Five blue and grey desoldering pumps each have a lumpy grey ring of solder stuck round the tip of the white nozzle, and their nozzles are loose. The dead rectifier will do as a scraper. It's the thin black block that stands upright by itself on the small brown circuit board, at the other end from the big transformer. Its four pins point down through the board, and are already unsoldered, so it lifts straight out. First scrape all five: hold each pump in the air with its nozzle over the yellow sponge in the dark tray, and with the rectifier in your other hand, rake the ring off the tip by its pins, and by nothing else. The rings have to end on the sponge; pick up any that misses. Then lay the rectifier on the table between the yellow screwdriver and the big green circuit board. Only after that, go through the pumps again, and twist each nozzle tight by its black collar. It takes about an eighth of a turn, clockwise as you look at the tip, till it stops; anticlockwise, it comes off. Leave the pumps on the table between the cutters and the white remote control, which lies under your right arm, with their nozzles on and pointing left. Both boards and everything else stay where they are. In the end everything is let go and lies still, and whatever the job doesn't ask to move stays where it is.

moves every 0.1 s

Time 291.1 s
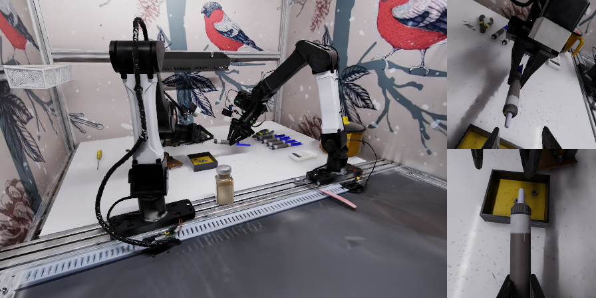C521 R504583471438571466452499587018 L487572458581532549558462428040

R488485487495494505490
R487485487495495505490
R487485489495496505490
R490487492495497505490
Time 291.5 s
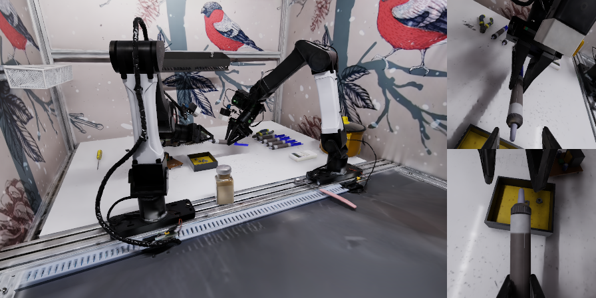C521 R502582469438570464449499586018 L487572458581532549558462428040

R492488494495498504490
R493488495495498504490
R493488495495498504490
R493488495495498504490
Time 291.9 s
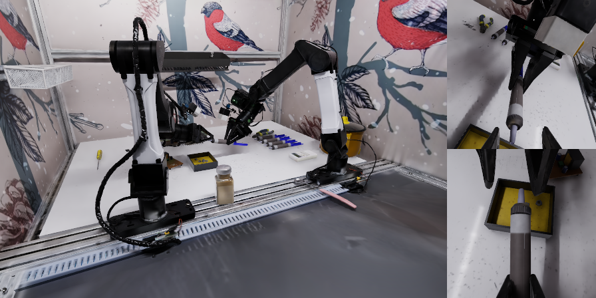C521 R502581469438570464448499586018 L487572458581532549558462428040

R495490495495498504490
R497493495496499503490
R499497496497499502490
R500499498
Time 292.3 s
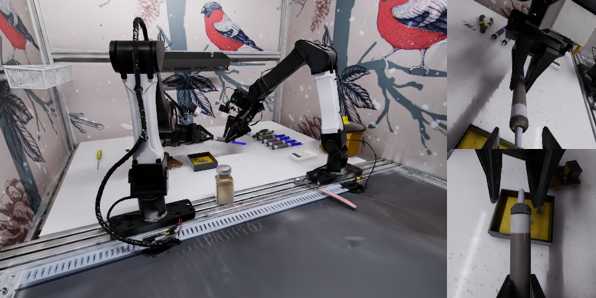C521 R500579468436566460447500585018 L487572458581532549558462428040

hold
hold
hold
hold
L502501501500500500494
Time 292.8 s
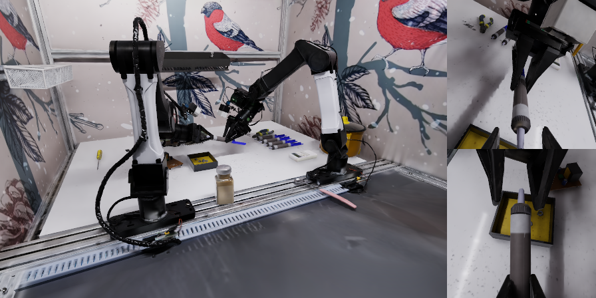C521 R500579467436566460447500585018 L487572458581532549558462428039

L504501502500500500494
L506502504
L507503505
L507504505
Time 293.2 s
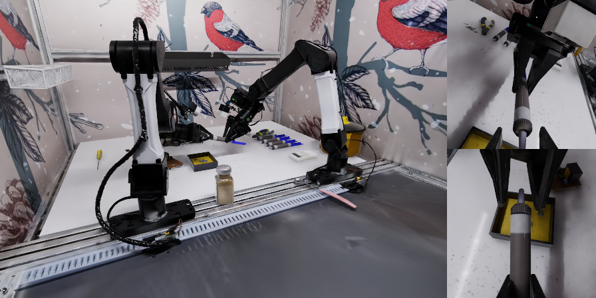C521 R500579467436566460447500585018 L487572459581532550559464428035

L507505504
L505505503
L504504503
L504504502498500499493
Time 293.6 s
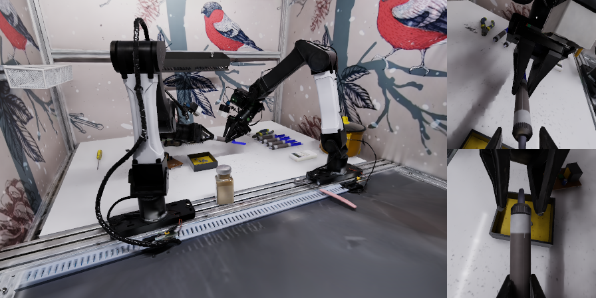C521 R500579467436566460447500585018 L488572459581532550559464428033

L504504502498500499493
L504505502498500499487
L503504501498500500487
L501502501499500500487
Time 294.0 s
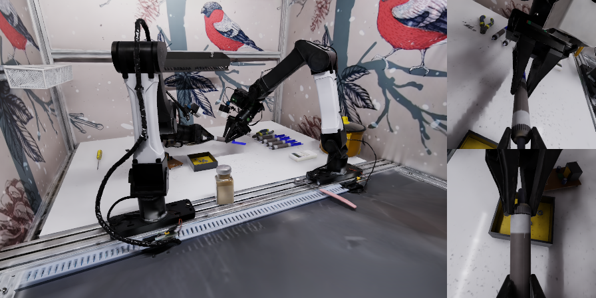C521 R500579467436566460447500585018 L489573459581532549559463428019

L500500501500500500489
L500500501500500500493
L500500501500500500493
L500499501505502503493
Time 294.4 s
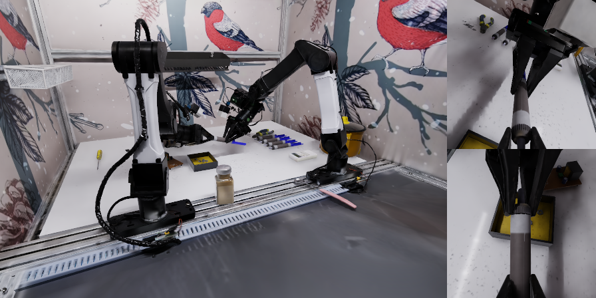C521 R500579467436566460447500585018 L489573459581532549559463428019

L500499501510504506490
L500499501517506510490
L500499502522508513490
L500499501526510516490
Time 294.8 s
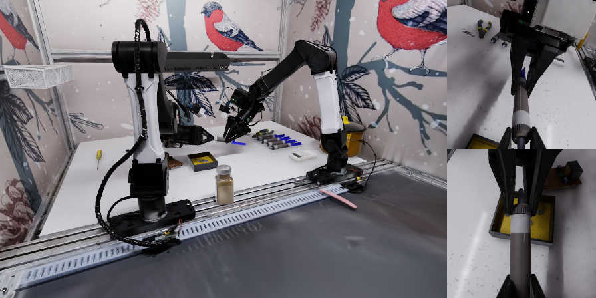C521 R500579467436566460447500585018 L489574459581532549557476422019

L500499501528511517490
L500498501530511518490
L500498501530512518490
L500498501530512518490
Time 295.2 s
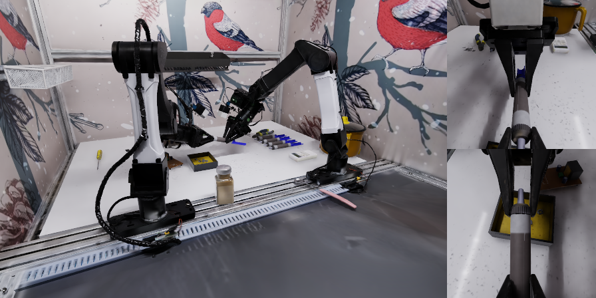C521 R500579467436566460447500585018 L489574459581532550551506414019

L500498501531512518490
L500498500530512518490
L500498500530512518490
L500498500530512518490
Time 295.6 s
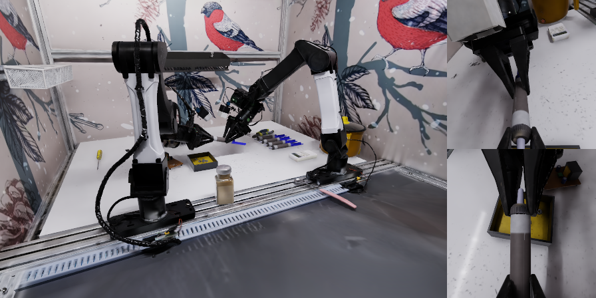C521 R500579468436566461447498585018 L489574460580533550540534415019

R500499499 L500500500500500500490
R501499497 L500500500500500500490
R501499497
R500499498
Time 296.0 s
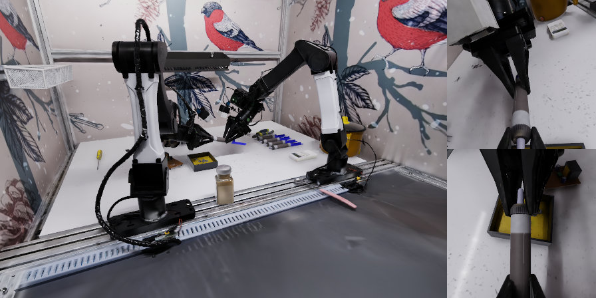C521 R500579468436566461447500585018 L489574460580533550538537415019

R500499498
R500499498 L500500500500500500523
L500500500500500500523
L500500500500500500517
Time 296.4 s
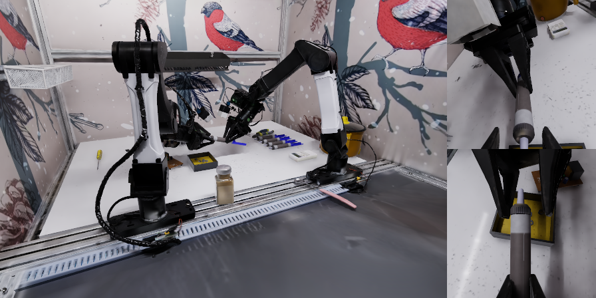C521 R501579467436566460447501585018 L488574460580533551538537415040

hold
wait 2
R504500504
R509500507
R521500512502501499490 L498499498
